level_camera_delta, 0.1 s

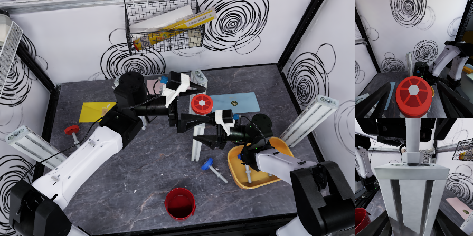R 56 629 322, -99 -4 11, 12 -1 99, 61. L 59 483 320, 100 1 3, 3 -1 -100, 92. Camera 865, -1 87 50, 100 1 0

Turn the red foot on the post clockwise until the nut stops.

R499503497500498499478 L497499509501468498501
